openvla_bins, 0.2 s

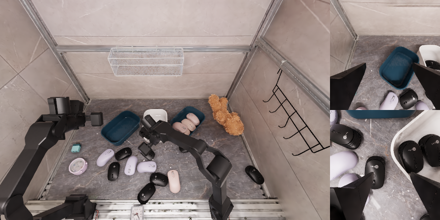R -79 185 779, -29 41 86, 62 -61 50, 68. L -366 30 655, 0 -15 99, 100 -1 0, 86. Camera 803, 0 -65 -76

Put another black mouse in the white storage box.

112 143 116 127 126 131 205 128 128 128 128 128 128 255
